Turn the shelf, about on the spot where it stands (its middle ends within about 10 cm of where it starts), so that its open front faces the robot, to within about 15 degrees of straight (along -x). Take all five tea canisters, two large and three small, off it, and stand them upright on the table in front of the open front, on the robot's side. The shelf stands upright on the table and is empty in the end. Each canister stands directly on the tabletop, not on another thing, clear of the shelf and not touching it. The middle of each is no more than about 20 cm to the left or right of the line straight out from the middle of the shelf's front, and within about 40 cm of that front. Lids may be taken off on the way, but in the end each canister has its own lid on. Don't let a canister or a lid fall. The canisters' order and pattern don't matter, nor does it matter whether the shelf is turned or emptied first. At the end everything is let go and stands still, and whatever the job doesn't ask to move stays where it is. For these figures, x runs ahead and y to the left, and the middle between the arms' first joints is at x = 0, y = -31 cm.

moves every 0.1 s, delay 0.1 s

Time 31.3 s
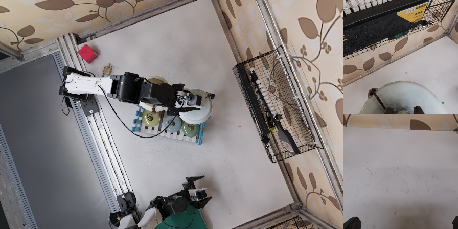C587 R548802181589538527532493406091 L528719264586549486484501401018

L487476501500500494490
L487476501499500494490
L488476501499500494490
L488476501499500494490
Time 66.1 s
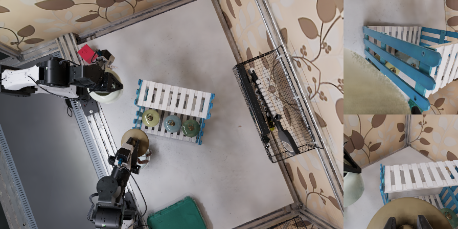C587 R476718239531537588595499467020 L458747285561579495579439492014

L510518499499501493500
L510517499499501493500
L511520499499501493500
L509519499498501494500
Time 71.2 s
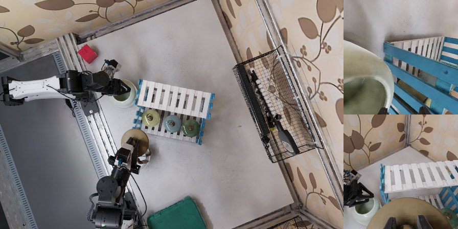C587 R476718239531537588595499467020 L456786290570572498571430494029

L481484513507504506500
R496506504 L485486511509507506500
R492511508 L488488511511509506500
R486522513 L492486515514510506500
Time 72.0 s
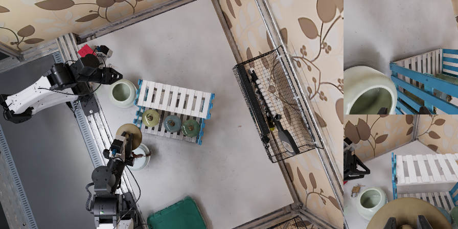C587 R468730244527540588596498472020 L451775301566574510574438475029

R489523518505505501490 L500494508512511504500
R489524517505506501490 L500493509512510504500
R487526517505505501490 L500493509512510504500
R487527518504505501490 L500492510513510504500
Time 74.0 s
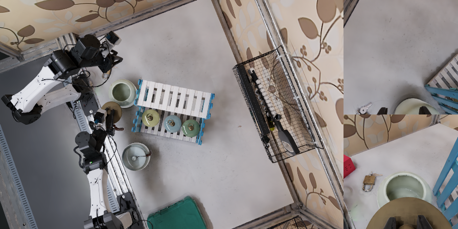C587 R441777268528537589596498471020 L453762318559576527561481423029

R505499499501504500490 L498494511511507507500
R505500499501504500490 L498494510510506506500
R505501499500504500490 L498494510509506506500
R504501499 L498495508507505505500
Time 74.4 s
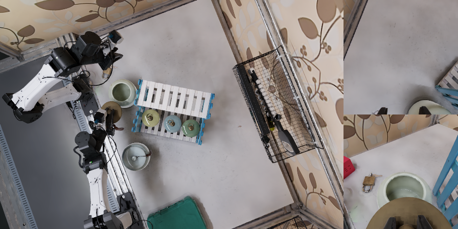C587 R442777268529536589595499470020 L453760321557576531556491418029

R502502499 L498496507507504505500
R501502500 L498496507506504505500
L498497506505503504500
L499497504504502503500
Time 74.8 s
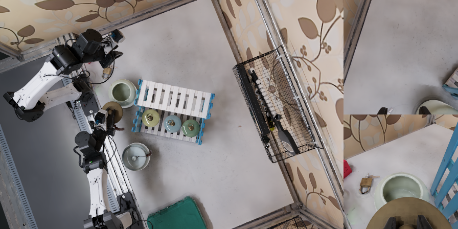C587 R443777268531536588594499467020 L454760323555577532553498415029

L498498502503502502500
L498499502
L499498501
L499499501
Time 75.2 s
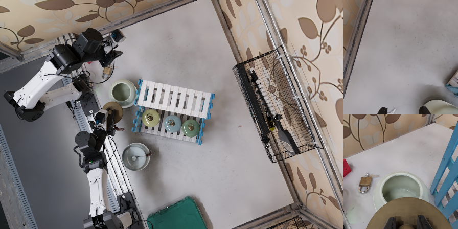C587 R443778267531537588594498467020 L453760323554577533552500415029

hold
R499498501
R499498501
hold
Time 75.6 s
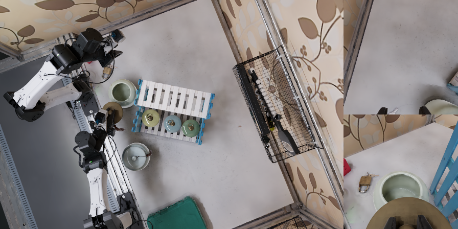C587 R443778267531537588594498467020 L453759323554578533552501414029

hold
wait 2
R503501508501500501490
R505502515501500502490
R510504528502501504490
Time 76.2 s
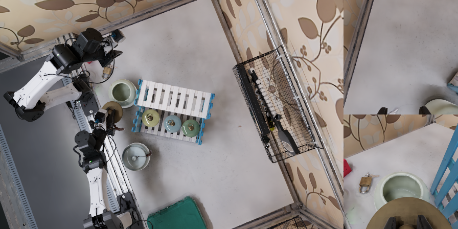C587 R442778268531537588594498467020 L453759323554578533552501414029

R513504537503502506490
R516503540504502508490
R514502537504502508490
R510501531504500507490
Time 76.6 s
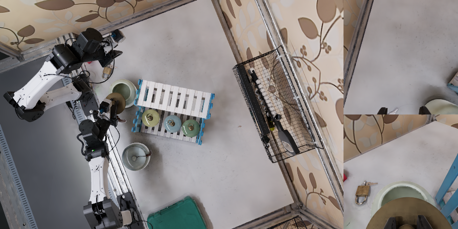C587 R447781280532538587593503464020 L453759323554578533552501414029

R506499520504500506490
R505502515503499505490
R505503513503499504490
R506504515503500503490
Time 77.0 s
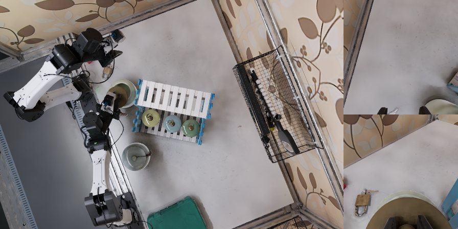C587 R448782285531538587593506464020 L453759323554578533552501414029

R507503514503500503490
R506502512503500503490
R505501510503500503490
R505501510504500502490
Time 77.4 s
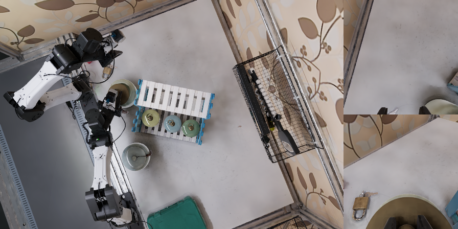C587 R449785288531538587593507463020 L453759323554578533552501414029

R505502510503499502490
R505502509503499502490
R505500507503500502490
R504497505503500502490
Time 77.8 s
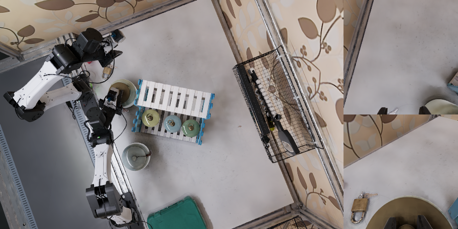C587 R449787290531539587593508463020 L453759323554578533552501414029

R503495504503500501490
R504495504503500501490
R504495504503500501490
R504496504503500501490
R503497503
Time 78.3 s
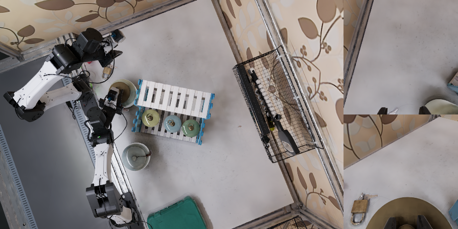C587 R449787290531538587593509463020 L453759323554578533552501414029

R502498502
hold
hold
hold
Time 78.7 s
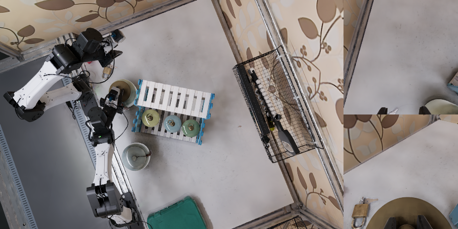C587 R450785291531536588593510464020 L453759323554578533552501414029

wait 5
R500502499
hold
R502503500
R503504500
R503506500
R502507500
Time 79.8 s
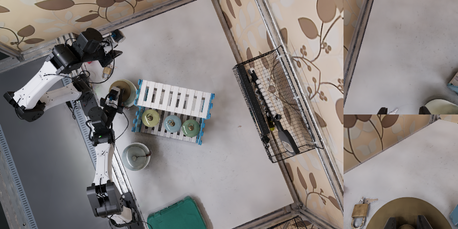C587 R450786291531536588593510463020 L453759323554578533552501414029

R500508499
R499510499
R500511498
R500513497
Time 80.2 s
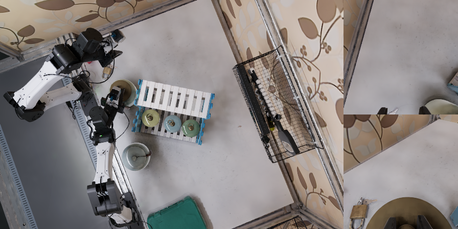C587 R451787292531536588592511463020 L453759323554578533552501414029

R500513497
R500512497
R500512498
R500515497
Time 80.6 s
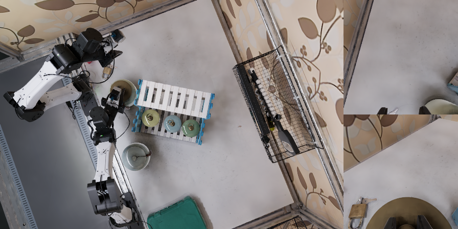C587 R451789292531535589592511463020 L453759323554578533552501414029

R500517496
R499520495496499500490
R499520495496499499490
R499519495495499499490
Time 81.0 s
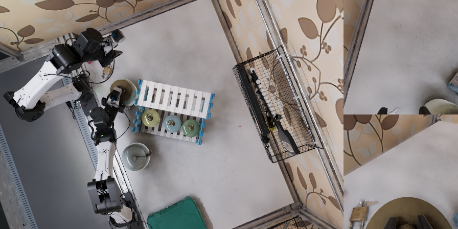C587 R451789293531533589592513464020 L453759323554578533552501414029

R500519494495499499490
R500519494494499499490
R499519494494499499490
R500519494494499499490
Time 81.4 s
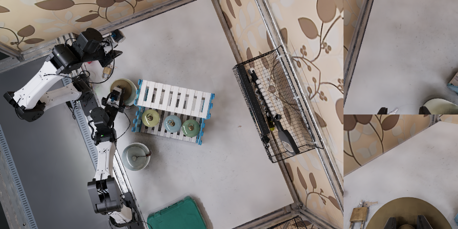C587 R451789293531532590592513464020 L453759323554578533552501414029

R500518495495499499490
R500515495495499499490
R500514495495500499490
R500514495495500499490
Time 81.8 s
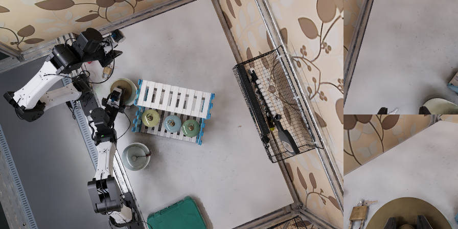C587 R451790292530532590592513464020 L453759323554578533552501414029

R501514496495500499490
R500514496495500499490
R500513496495500499490
R500513496495500499490
R500513496495500499490
R500511497496500499490
R500510497496500499490
R500510497496500499490
R500510497496500499490
R500510497496500499490
R501510497496500499490
R501509497496500499490
R501509497496500499490
R501509497496500499490
R501509497496500499490
R501509497496500499490
R501509497496500499490
R501509497496500499490
R501510497494499499490
R500511497492499498490
R500512497490499498490
R501512497489498498490
R501512497491498498490
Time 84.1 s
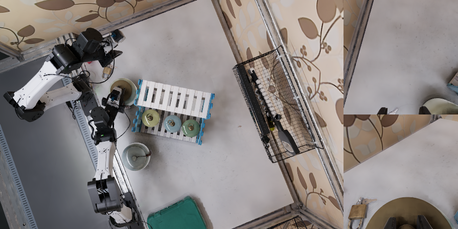C587 R451790292530535589593511464020 L453759323554578533552501414029

R501511497493499499490
R501511496494499499490
R501511496494499499490
R501510496495499499490
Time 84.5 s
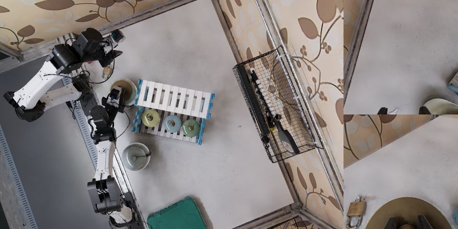C587 R451791292530537588593510464020 L453759323554578533552501414029

R501510497495499499490
R501510497495499499490
R501510497495499500490
R501509497495499500490
R501509497495499500490
R501509497496499500490
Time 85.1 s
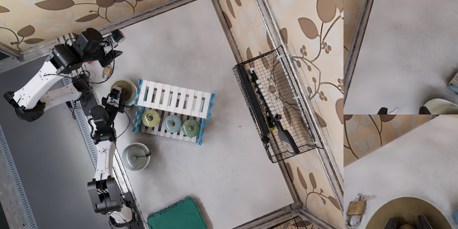C587 R451791292530538588593509464020 L453759323554578533552501414029

R501509497496499499490
R501509497496499499490
R501509497496499499490
R501509497496499499490
R501504497497500500490
R501499498499500500490
R500499498499500500526
R501499498499500500526
R500498499499500500522
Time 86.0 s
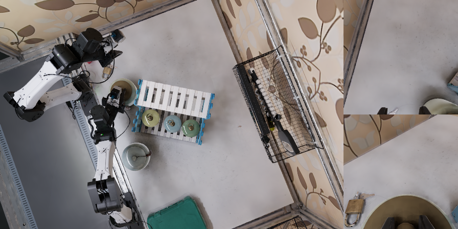C587 R451792292531539587593508464033 L453759323554578533552501414029

R499494501
R499494501
R499494501
R499494501
R497483497501498499500
R496472492500498498500
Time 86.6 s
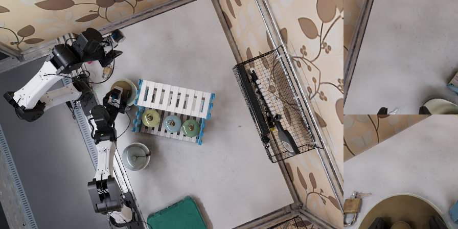C587 R452792292531540586593508463045 L453759323554578533552501414029

R498462483498497498500
R501451476496496498500
R503446478499497499500
R506440477501497501500
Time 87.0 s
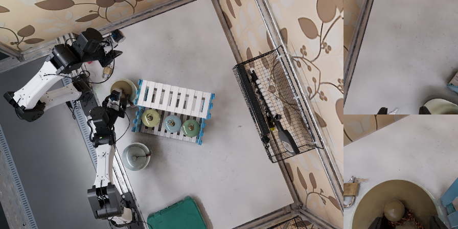C587 R451792285529551581594501466045 L453759323554578533552501414029

R507429480505496503500
R504428490511497504500
R503428504517499504500
R504426504517499505500
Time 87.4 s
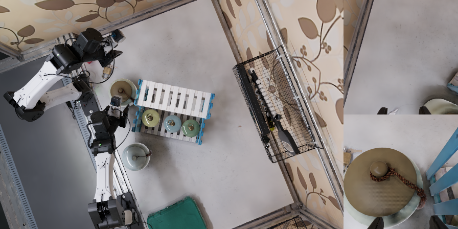C587 R453791274527564572595494470045 L453759323554578533552501414029

R509425496516496506500
R509421501519497506500
R506420510523498505500
R499430519524499503500
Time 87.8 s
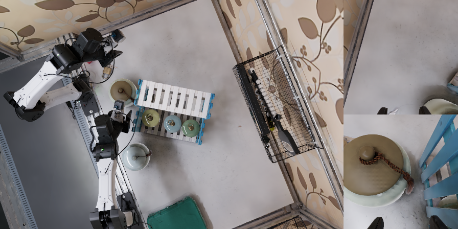C587 R456788268524570567596495472045 L453759323554578533552501414029

R504433510520496503500
R511427500519494504500
R509425503520494504500
R507425510523497503500
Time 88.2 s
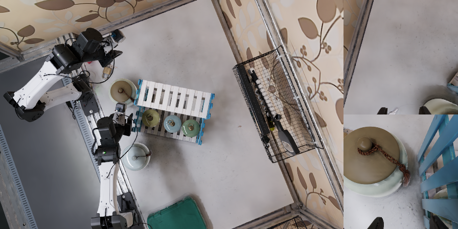C587 R457786263519574565597496476045 L453759323554578533552501414029

R512431508522494502500
R519434500520490502500
R527431492520488502500
R525432498521492500500
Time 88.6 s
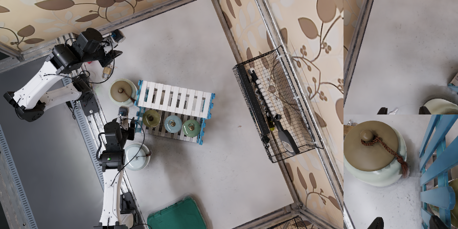C587 R460783257507576564599502487045 L453759323554578533552501414029

R530437498521492498500 L500500491499502501500
R532443497520489496500 L501500482498504503500
R538444492520487496500 L501500475498505504500
R544445488520487494500 L499500467497506505500
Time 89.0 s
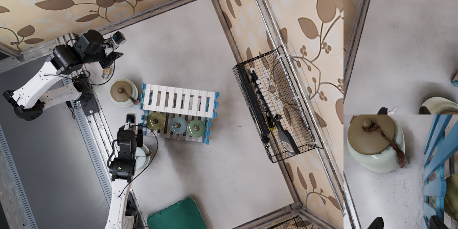C587 R466780251497577563600508496045 L454760321554578531548501412029

R544447487521487493500 L497500461496506507500
R541449488521485491500 L496501457496506508500
R535451488522484491500 L495502457496505508500
R527450490523482491500 L494504459496504509500
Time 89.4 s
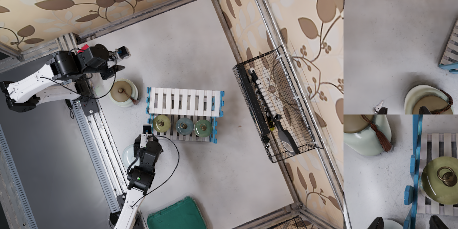C587 R481780240490579561599511502045 L456758307554581522536501407029

R525450490524482491500 L494505461497503510500
R518450499524485490500 L493504474498500508500
R519452498524486489500 L494506475499499508540
R524453496524487488500 L495507473499499507540
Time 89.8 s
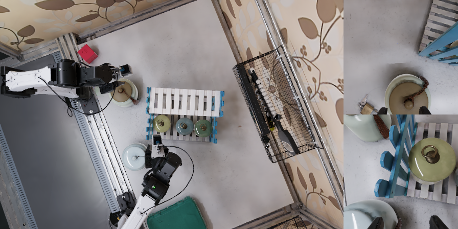C587 R488780230480577561598516512045 L457758293551585514525500403039

R529455491524487487500 L497504463499502507540
R527456497522490486500 L497503476500499505522
R526458498522490485500 L498503477501498505512
R529460496522490485500 L498505475501498505500
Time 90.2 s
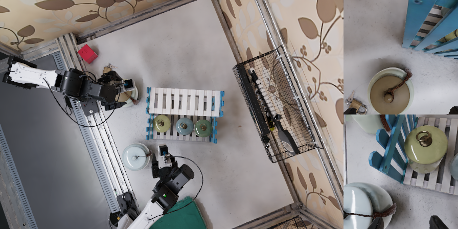C587 R493779222474573563597518519045 L458760280547588509518500402089

R535463491522490486500 L499503465501501504500
R532465496520492485500 L499503477501499503500
R528466498519492484500 L500504478502498502500
R527468497519492483500 L501504476502498502500
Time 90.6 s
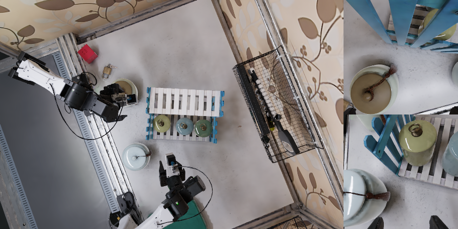C587 R500778215470569566595519523045 L458761269544590506512500401089

R532469493519493483500 L503503466502501501500
R531471497517495483500 L503504476
R526471501516495483500 L507505478502498500500
R523471503515495482500 L511506475502499499500
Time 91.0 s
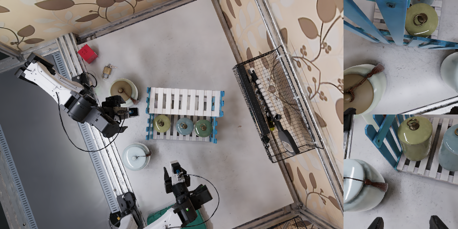C587 R504778208467566568594519527045 L459763257542590504508501400089

R525472502515496482500 L516507467502500499500
R524473504514497482500 L512507474
R522474507513497483500 L518509480501500499500
R519474511512498483500 L523512483501501498500
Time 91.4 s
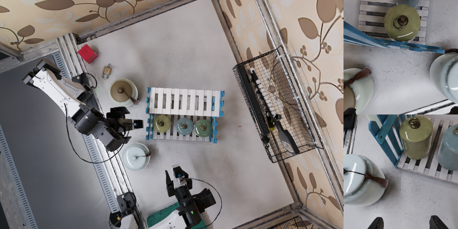C587 R506777206465564569594518530045 L463766248542591504505502400089

R519474512512499483500 L530516478501502498500
R519475512512499482500 L524513483501502499500
R519475512512499482500 L527515489501503499500
R518477511511499483500 L531515496501503499500
